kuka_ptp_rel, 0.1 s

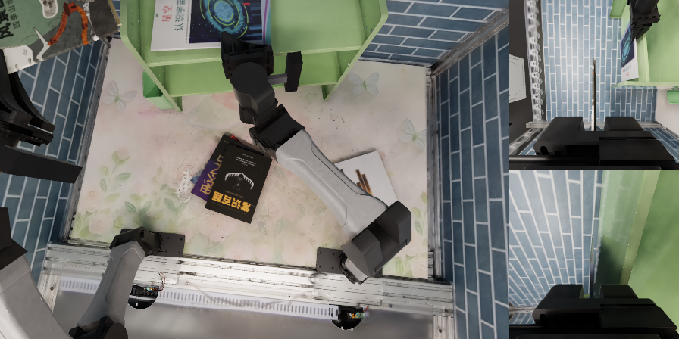R joints 44 117 99 11 32 91, 488 98 304, 97 21 -9, -8 -6 -99, 3. L joints 25 54 76 -23 40 90, 305 360 466, 96 -26 -2, -2 -1 -100, 6. Camera 144 1 756, 15 1 -99, 9 -100 0

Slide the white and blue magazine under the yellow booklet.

R: PTP_REL {A1 -0.03, A2 0.01, A3 0.08, A4 0.16, A5 0.03, A6 -0.07}
R: GRIP(0.0)
L: GRIP(0.0)
